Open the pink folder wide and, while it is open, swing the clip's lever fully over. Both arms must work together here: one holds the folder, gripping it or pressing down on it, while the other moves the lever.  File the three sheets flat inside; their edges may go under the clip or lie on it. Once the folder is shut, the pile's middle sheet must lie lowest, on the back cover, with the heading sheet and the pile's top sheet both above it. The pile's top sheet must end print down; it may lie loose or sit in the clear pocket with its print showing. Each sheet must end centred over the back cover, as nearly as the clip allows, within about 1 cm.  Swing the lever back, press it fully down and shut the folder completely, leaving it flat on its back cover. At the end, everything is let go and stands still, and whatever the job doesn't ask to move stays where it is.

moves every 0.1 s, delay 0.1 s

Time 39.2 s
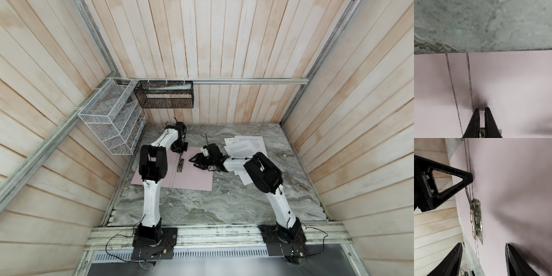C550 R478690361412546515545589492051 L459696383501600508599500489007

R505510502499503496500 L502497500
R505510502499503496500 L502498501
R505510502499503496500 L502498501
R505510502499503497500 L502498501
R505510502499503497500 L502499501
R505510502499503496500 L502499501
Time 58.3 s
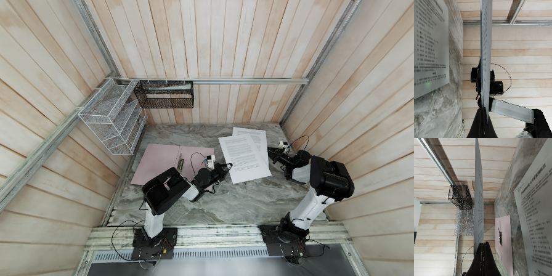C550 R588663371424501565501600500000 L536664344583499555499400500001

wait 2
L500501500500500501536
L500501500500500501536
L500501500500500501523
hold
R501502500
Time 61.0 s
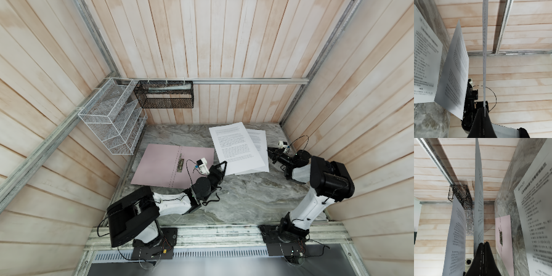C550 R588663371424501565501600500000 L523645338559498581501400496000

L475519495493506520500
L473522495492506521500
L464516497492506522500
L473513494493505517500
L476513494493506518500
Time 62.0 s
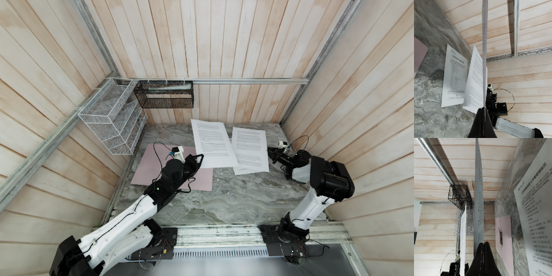C550 R588663371424501565501600500000 L496635341559522578534406501000

R461503490500497497500 L467500498493507520500
R457500489501497495500 L465492497495507520500
R459499491502498494500 L468493493494509521500
R463500493502500494500 L471498492493509520500
R463503493502500494500 L471507492493509521500
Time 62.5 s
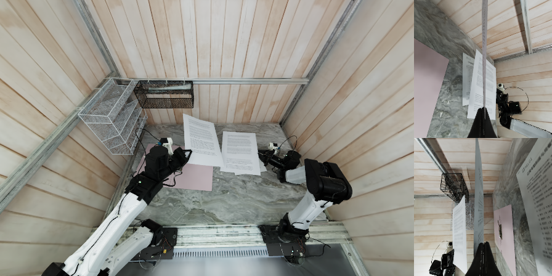C550 R571664367420504560503600497000 L481627343554536576554416502000

R463504492501500494500 L472516494492509521500
R464503493502500494500 L474521495492509520500
R463501493502500494500 L474520495493509520500
R463502493502501494500 L474518495494509519500
R464502493502501494500 L475515496495508518500
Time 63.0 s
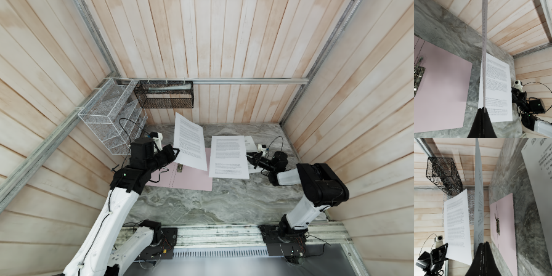C550 R554666363418510556509600496000 L467628344546551572572431503000

R464502493502501494500 L476516496495508518500
R464502494502501495500 L476517496496508519500
R465501494502501495500 L477517496496508518500
R464501499503501495500 L476518497496508518500
R462501504503502495500 L475518498497507518500
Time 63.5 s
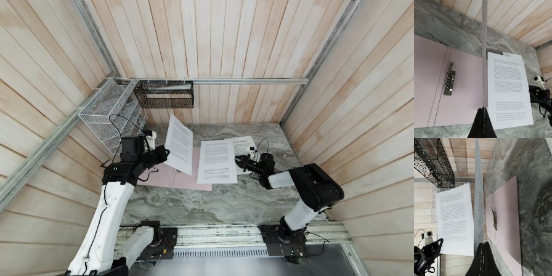C550 R537669357416516552515599494000 L456630344536562569586450500000

R463499509504503495500 L475518498497506518500
R462505512504503495500 L474520497497506518500
R465513512503504495500 L475520498498505518500
R469516512502504495500 L476520498498505517500
R478510511503504497500 L483519498497504513500
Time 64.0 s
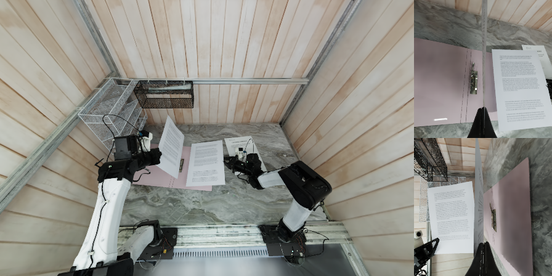C550 R521672357416520551520598495000 L445634344526568568595469494000

R487503511504503498500 L490518498496503508500
R492500510505503498500 L495517497495501504500
R492499509505502498500 L498517497494500502500
R491500507505501498500 L498517497494500501500
R490504506504500499500 L499517497494500500500
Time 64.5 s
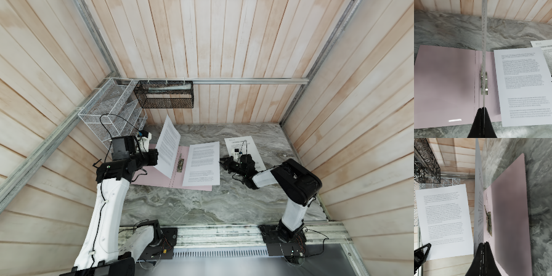C550 R517676358418523553523597494000 L442634344522569569597479491000

R491507506504500499500 L499517497494499499500
R491507505504500500500 L500515497494499499500
R492500506506500501500 L500510498496499499500
R491495507507500502500 L500505499
R491495507507500502500
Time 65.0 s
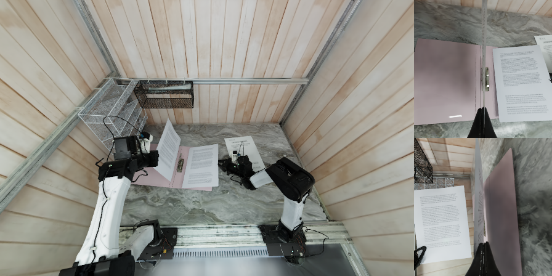C550 R516681358419526553526596491000 L442638343521572566597479492000

R491497507507500502500
R491499506506500501500
R492499505505500501500
R493497505505500501500
R494497505504500501500
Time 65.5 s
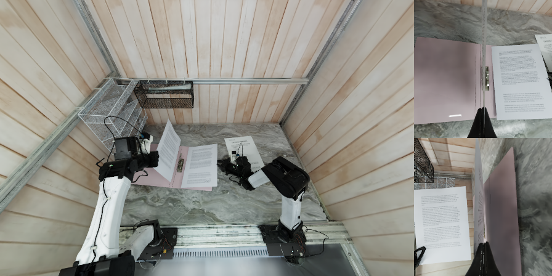C550 R514682359419524553525597494000 L442639343521573565597479492000

R495496505504500501500
R495496504504500501500
R495496504504500501500
R495496504504500501500
R496496504504500501500
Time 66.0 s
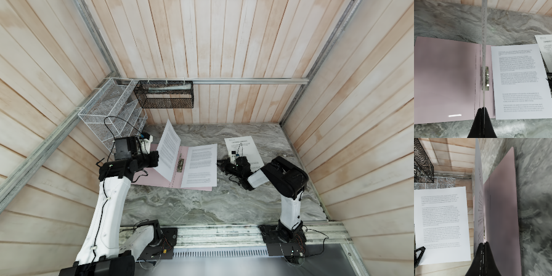C550 R514683359419524553524597494000 L442639343521573565597478492000

R497495503503500500500
R499496502
R499497501
R500498500
R500498500
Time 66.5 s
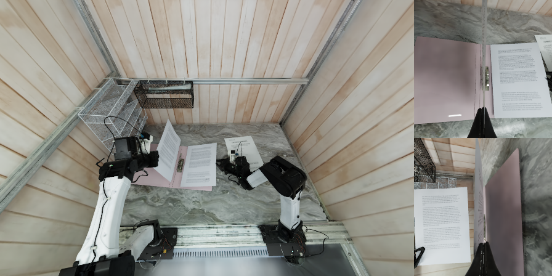C550 R513682360419523554524597496000 L442639343521573565597478492000

R500498500
R500498500
R500498500
R500498500
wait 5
R500497498501501501500
R500496495502502501500
R500497495
R501499496
R503501497
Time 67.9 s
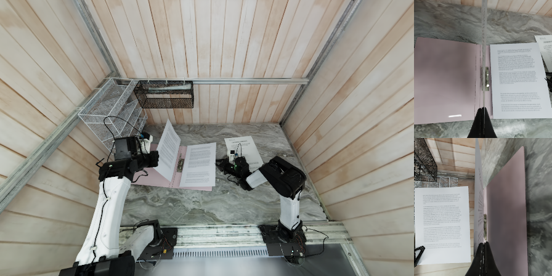C550 R512681359419521555524597498000 L442639343521572566597478492000

R504504497
R502505497499501496514
R501506496499501492509
R499506496498500488513
R499505497498500486505
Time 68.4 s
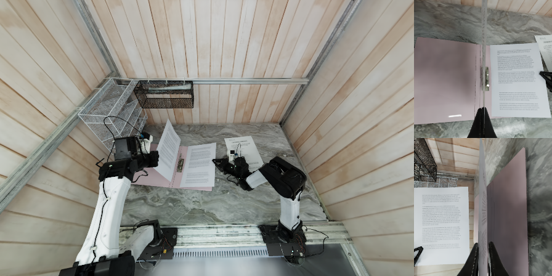C550 R512681359420523556527596499011 L442639343521572566597478492000

R498508500497501483511
R497513500497501480507
R497518499496501478511
R499521498495501476508
R501521497495502475511
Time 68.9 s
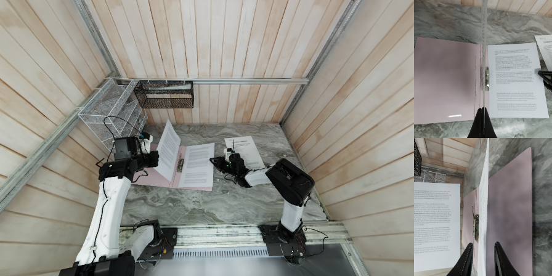C550 R508681359425537555544590500027 L442639343521572566597478492000

R502520497495502475507
R501519497496502481505
R501518498496501486500
R501518498496502491500
R499518499496502493500
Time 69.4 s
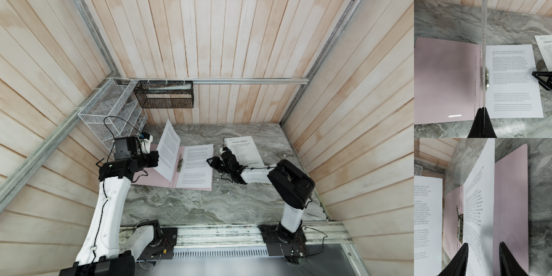C550 R505684359434552554561579498037 L442639343521572566597478492000

R496519499497501494500
R495522499497501494500
R499522498496501495500
R502521498496501495500
R508517498496501496500
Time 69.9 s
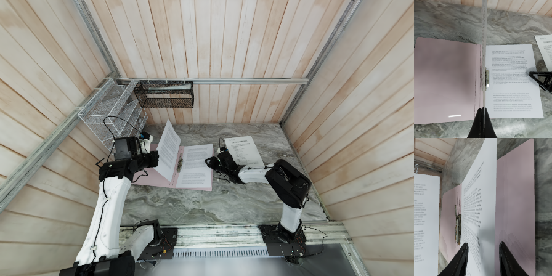C550 R503685359436554555563577498037 L442639343521572566597478492000

R512516498496501496500
R515516498496501496500
R518515496496501496500
R521515495496501496500 L514500498499500507500
R523513494496501497500 L529501496499501514500
R518508495497500498500 L527501496499500514500
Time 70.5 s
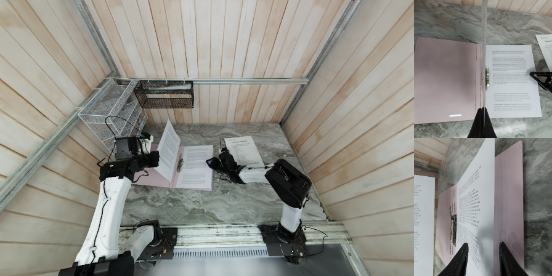C550 R506687359438556555565576497037 L445639343521573565598481490000

R515493496 L522501496500495517500
R513481496 L517502498500491521500
R512482495 L515501498500492518500
R519480496496498501509 L510501500500491518500
R525481498494497502509 L504499503502489519500
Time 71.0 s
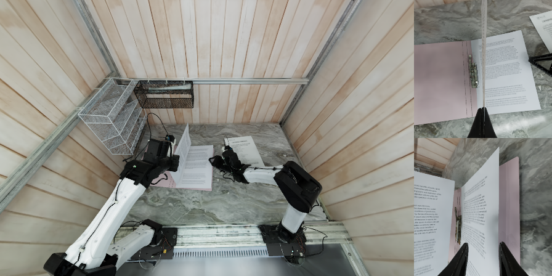C550 R509680359437554556564576498039 L462640340512577563598500482000

R529479498493496502505 L510496502503491519500
R535483500493494503506 L513496501503492519500
R537490500492492503506 L511495502504491520500
R539498500491492504500 L510495502504491520500
R539503500491491504506 L511495501504491521500
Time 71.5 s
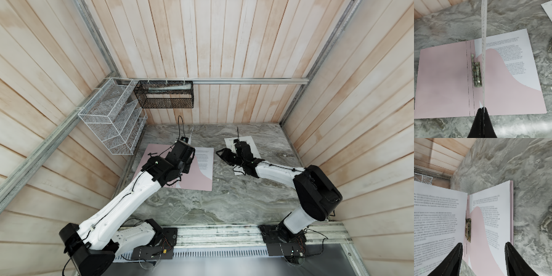C550 R522669364434552554560580497050 L472642340495576564596520483000

R537504499492490505506 L510495500505492521500
R536505499493490506500 L510495500505492521500
R536503500493490506507 L509497499505493522500
R535502501493489507506 L509498500505493523500
R533502501493489507500 L509499499505494523500
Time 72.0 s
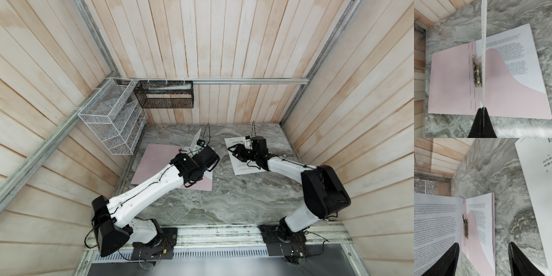C550 R540669369429551549556583495060 L483644339479572566590540485000

R534504502493489508506 L508502499505494523500
R534511501491489508506 L508503499506495523500
R533513499490489508500 L507504499506496523500
R533512499490489508506 L508504499506497524500
R533509498490489509506 L509503500507497524500
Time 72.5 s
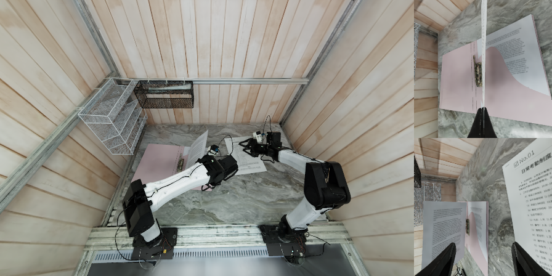C550 R557667376423547544551586497068 L493650338463565566581558488000

R533509498490489509500 L510502500507498525500
R534510497489489510507 L507503500506498523500
R534511495488489511506 L503504500506499522500
R532511493488490512500 L500503500505499521500
R532512491487490513506 L497502500505500517500
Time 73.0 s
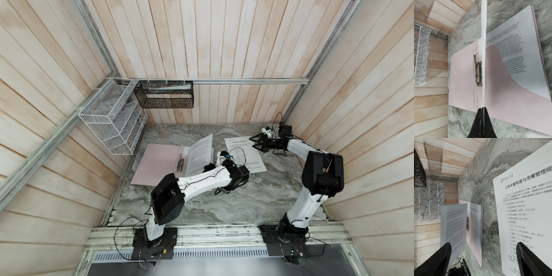C550 R574666384418544537547588499078 L500658338450556567569572491000

R531513490487491513506 L496501501504501514500
R528513490487491514500 L494499501504501512500
R517511484487493513500 L493498501504502511500
R509514481487494514506 L493501501503502512500
R503515480488495514507 L493502500502502512500
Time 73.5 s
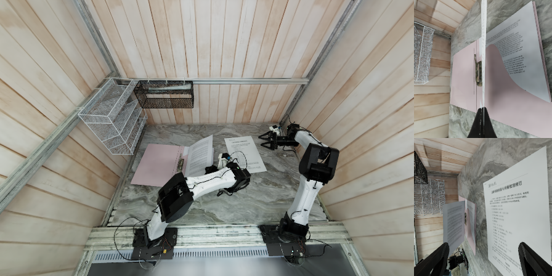C550 R588670388414542529545589501085 L501661338447552567566575494000

R504517485488497514500 L494502501502502511500
R505516486488498513500 L494502501502502511500
R505513488489500512500 L494502501502502511500
R503509489490500512500 L494502500502502511500
R502508489490500512500 L494502500502502512500
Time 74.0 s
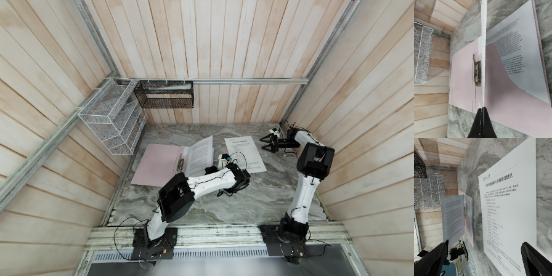C550 R591675386412541523542591501090 L502662338447552567566575494000

R502509490490501512500 L493501500502502512500
R503510490489501512500 L494501500502502512500
R502509490489502512500 L493500500502502511500
R501506491489502512500 L493499500502503511500
R498503490489502512500 L493498500502503511500
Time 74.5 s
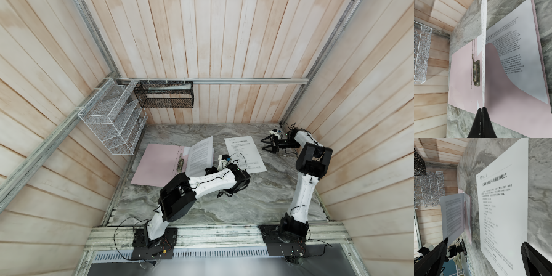C550 R593678386411539521541591502090 L502664338447552567566575494000

R498502491489502512500 L494496500502503511500
R498502491489503511500 L494494501502503511500
R498503490489503511500 L494494500502503511500
R498503491490503510500 L493495500501502511500
R497502491491502508500 L493497500500501509500
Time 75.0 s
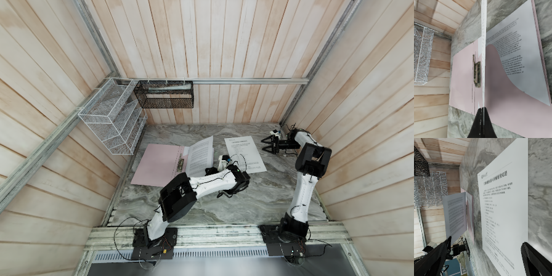C550 R593678386409536521537593499090 L502664338446549569564577494000

R497502493493501505500 L494498500500500507500
R497501494495500503500 L497497500500500503500
R498500497 L498498500
R499501498 L500499500
hold
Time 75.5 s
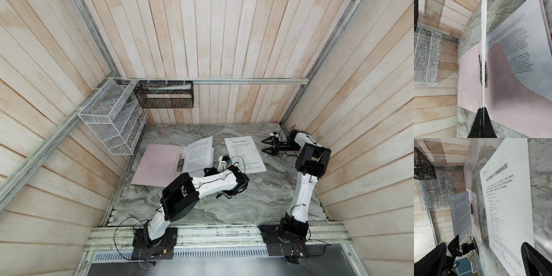C550 R593678384407532520531595492090 L500663338444545569557582494000

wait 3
L501500499
L501501498501500499500
L498503499
L495506499
L492508500
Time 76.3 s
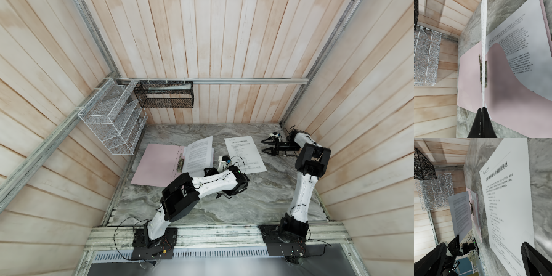C550 R593678384407531520530595492090 L500664338443545569557582494000

L491507501
L491504502501501497500
L492501503502501497500
R500501501 L492499504502501497500
L491500505502501497500
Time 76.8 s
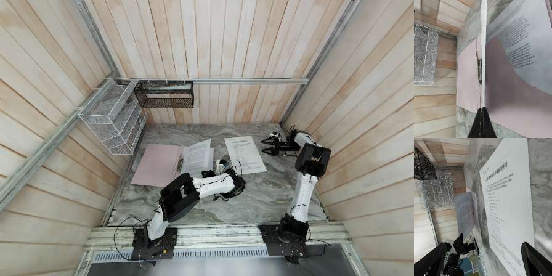C550 R593678384407531520530595492090 L497669337443545569556582493000

L495506504501501495519
L500512503501501491519
R501499501 L507518502500500490521
L511523502500500490509
L512528501499500491508
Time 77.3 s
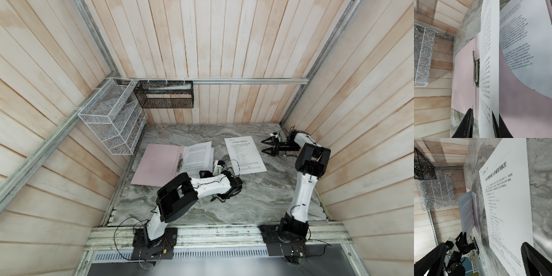C550 R593679384407531520530595492090 L496672338446545571560580494024

L511535499498500493505
R501500501 L508541498496499495506
L508543498496499495500
L508543498496500495505
L507542497497500496500
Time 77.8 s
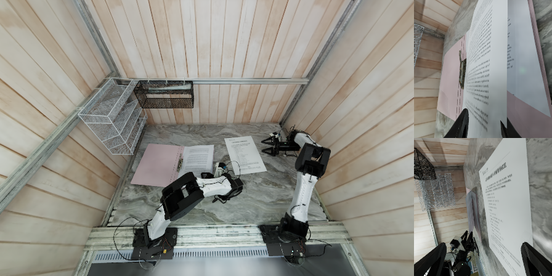C550 R593679384407532520531595492090 L498682338448548571564576495034

L510531497497500496500
L513521496497500497500
L516512496498500497500
L519507497498500496500
R501500500 L519505497498499497500
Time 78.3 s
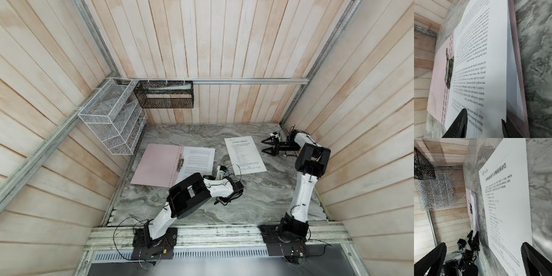C550 R593679384407532520531595492090 L502690338449549571566575495036

L516505496497499499500
L515506495497499499500
L513506494496499500500
L511493494496499500500
L509481495496499500500
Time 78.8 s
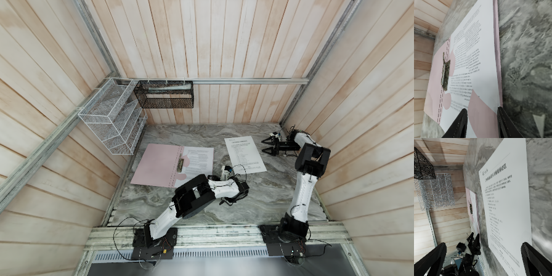C550 R593679384407532520531595493090 L508689338450549571567574495036

L509477496497495493500
L510479498497491486500
L512483502498488480500
L513485507498487476500
R501500500 L514488511498486474500
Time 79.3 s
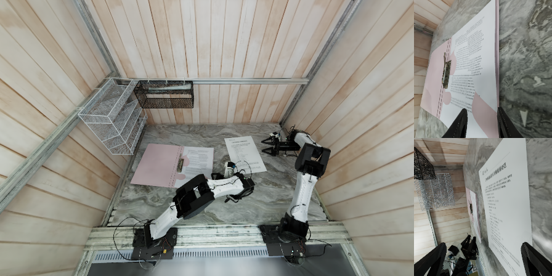C550 R593679384407532520531595492090 L514683339452554569574567499036

L513490515498486474500
L515491517499486472500
R501500501 L518493517499486472500
L520495517500487471505
L522495518500487470505
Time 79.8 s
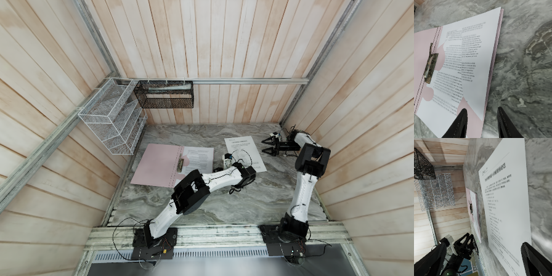C550 R593679384407532520531595492090 L517680345457566561588545514037

L522498518500487471500
L523497520500487470500
L525496521501487470500
L525499521500488470500
L525499521500488470500
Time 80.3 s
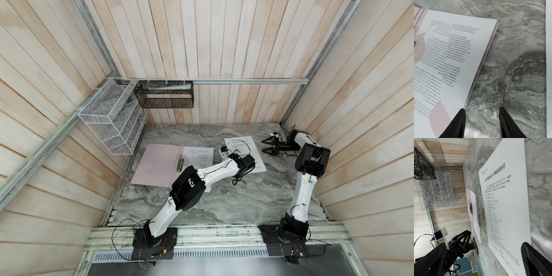C550 R593679384407532520531595492090 L521679352468576556594517530040

R500500500501501500500 L526500522500488470500
L527499523501488470505
L529498523501488470505
R500499500 L530499523501488470500
R500497500 L530500524501488470500
